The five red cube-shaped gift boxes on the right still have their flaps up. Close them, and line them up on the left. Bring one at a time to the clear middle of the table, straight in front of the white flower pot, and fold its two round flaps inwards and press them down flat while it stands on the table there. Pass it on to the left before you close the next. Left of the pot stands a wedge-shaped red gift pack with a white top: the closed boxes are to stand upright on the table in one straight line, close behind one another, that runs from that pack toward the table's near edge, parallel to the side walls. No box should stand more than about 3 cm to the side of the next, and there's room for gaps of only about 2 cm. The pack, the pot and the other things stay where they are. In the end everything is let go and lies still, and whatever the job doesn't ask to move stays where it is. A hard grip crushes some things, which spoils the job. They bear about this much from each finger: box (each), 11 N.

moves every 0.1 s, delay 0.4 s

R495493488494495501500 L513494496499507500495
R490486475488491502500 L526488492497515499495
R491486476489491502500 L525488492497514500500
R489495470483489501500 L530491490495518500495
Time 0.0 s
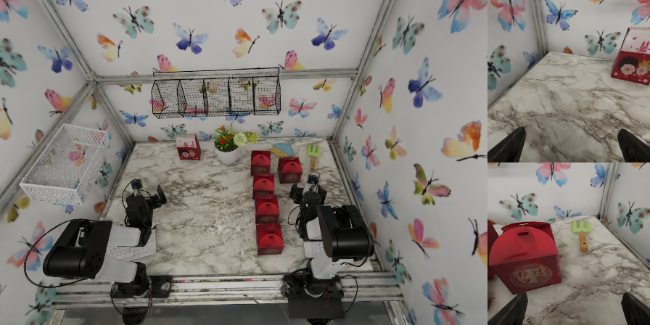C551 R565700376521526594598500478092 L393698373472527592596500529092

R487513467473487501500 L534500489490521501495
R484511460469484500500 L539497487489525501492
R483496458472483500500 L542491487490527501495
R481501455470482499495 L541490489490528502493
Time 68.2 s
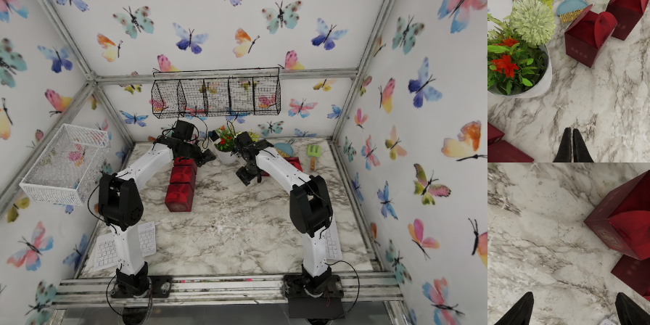C551 R509689385502595531580480557081 L468686401561569539550505413005

R527498496493513493500 L531497512520504484500
R519501486493507494500 L530500513520504484500
R512500487495504496500 L528513509517504486500
R510499491497503497500 L525519506513504488500
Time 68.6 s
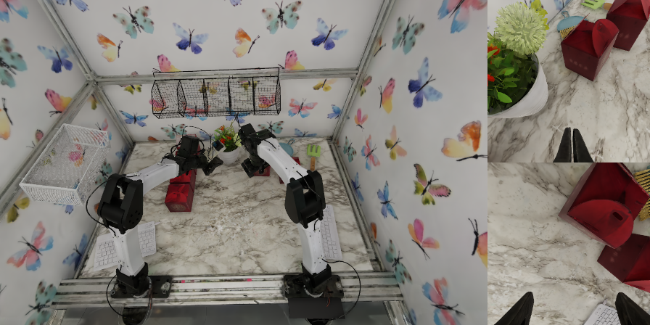C551 R516687392511596527587478543081 L474692402567557547550511414005

R509499493498503497500 L522513506512504489500
R509499493498503497500 L519505506511504490500
R508499494498503498500 L517503504510504492500
R506499496 L516506501508504493500
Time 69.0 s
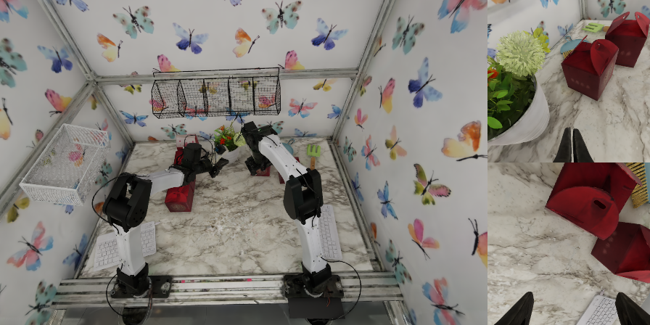C551 R518688390514596523588477541081 L480696405574540554551519416005

R504498497 L515509499506504494500
R503498499 L515513498505503495500
R501498500 L514514498504503495500
L512512498503503496500
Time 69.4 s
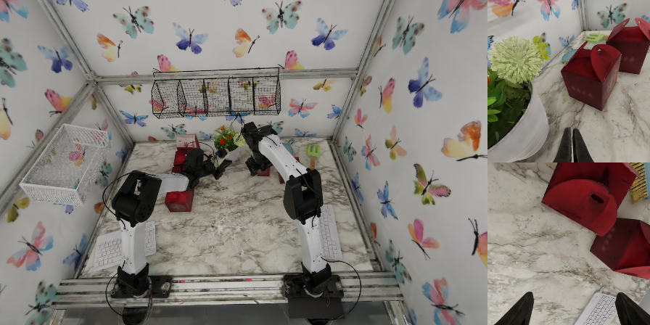C551 R520688389516596521589476540081 L482696407577531556551523417005

L510510498502503497500
L508508497501502498500
L508508497
L507510497
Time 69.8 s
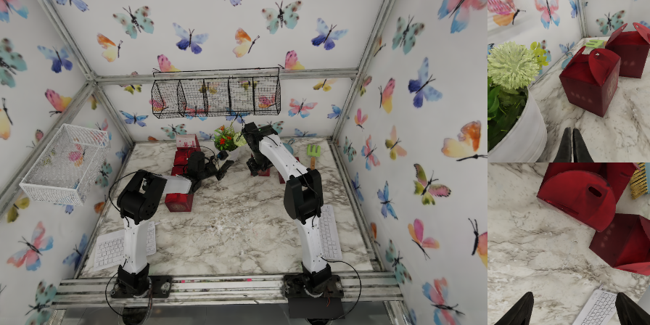C551 R520688388517596520589476539081 L484698407579525557551525418005

L507511496
L506510496
L504507497
L502502499
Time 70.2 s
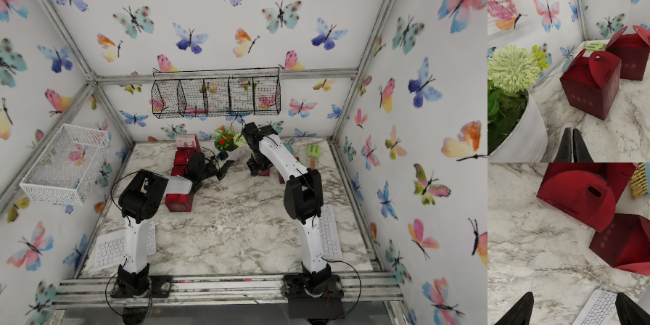C551 R520688388517596520589476539081 L485698407579523557551526418005

hold
hold
hold
hold
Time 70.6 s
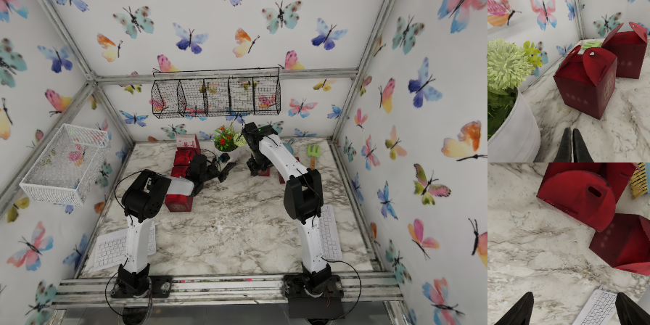C551 R520688388517596520589476539081 L486700406580524555550525417005

R504511507502494500500
R509524514503489501500
R510527515503487501500
R507529522504485502500
R501529528506482504500
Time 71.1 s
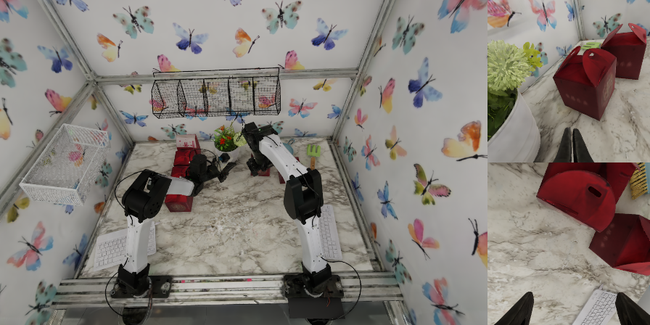C551 R521688388517596521589476539081 L486700406580523555550525417005

R498530529506481505500
R498530530506482505500
R496529530505483504500 L511506509499500502500
R495531528503484504500 L522512517498499503500
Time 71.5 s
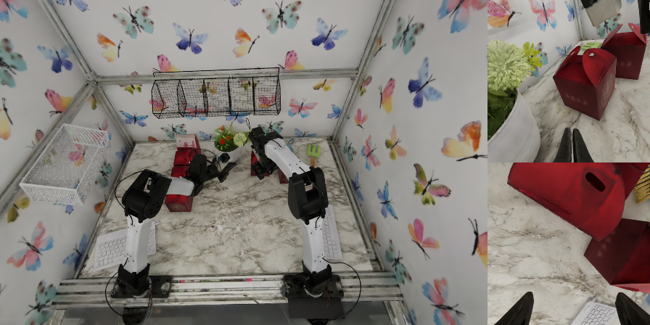C551 R526698392515596523584475549081 L486700406580523555550525417005

R493530519501487502500 L521511516498499503500
R491528515498491502500 L520513514499499502500
R488522515498494501500 L518514514500499501500
R487518518498496502500 L521512516501498499500
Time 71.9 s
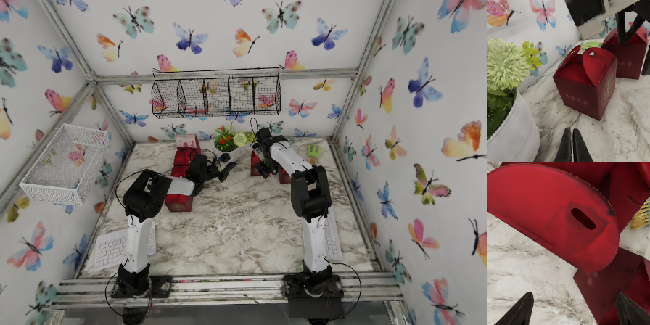C551 R529703401508594532577473559081 L490702409580524554549525416005

R487516518498497502500 L521510514501498499500
R487516515497497501500 L523502507
R488518514496497501500 L524495503502498499500
R490519508495494500500 L516492502502498499500
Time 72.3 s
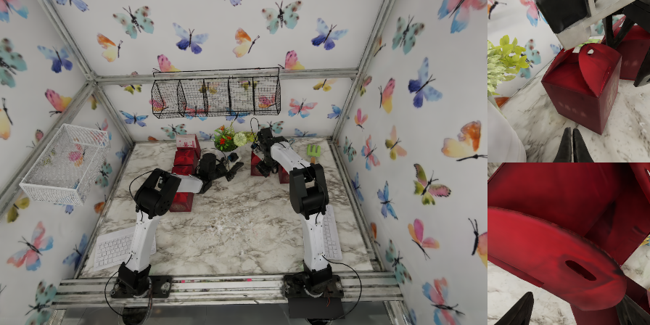C551 R527706407507594534574473561081 L497708412581526553548524416005

R493519502495491500500 L508494502501497499500
R495518498494487500500 L502497502501497500500
R496517500495484501500 L501497502501497500500
R497517502496482501500 L501497500
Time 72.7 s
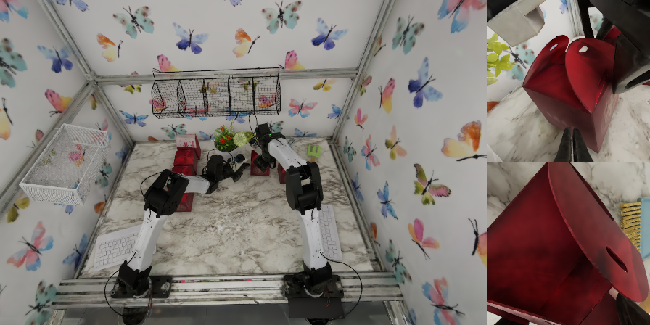C551 R525705412506593535574472561081 L504709412582524553547525415005

R497517503496481501500 L501497499
R496516504497480501500 L502497498
R494516504497479501500 L503497496
R493516505498479501500 L504496495
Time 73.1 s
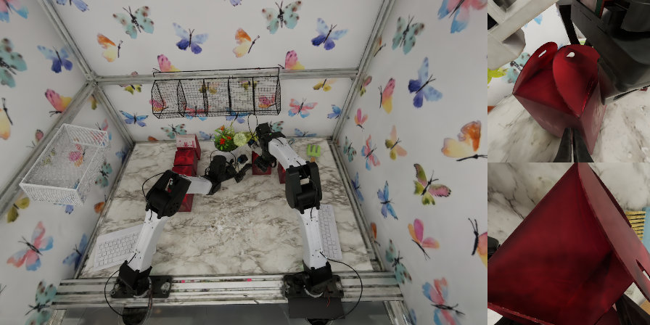C551 R526706413503594533565473571081 L505709411581524553548524415005

R493516506498479502500 L504494496
R493516507498479502500 L504493496
R493516507497479502500 L503492497502498499500
R492517506497479502500 L504492497
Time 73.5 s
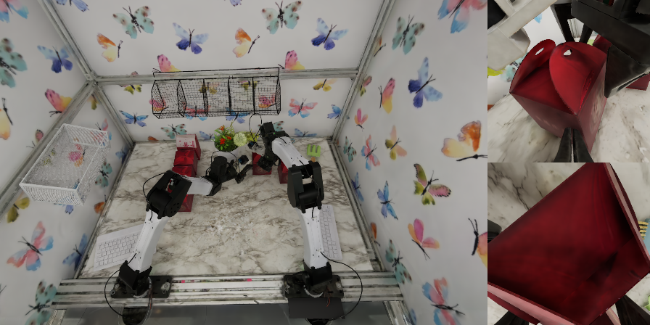C551 R527706413499595532554473580081 L506710410581525553547524415005

R492518503496479502500 L504491497502498499500
R492519501495479502500 L504490497502498499500
R492519500495479502500 L504490497502498499500
R492519500495479502500 L504490497502498499500
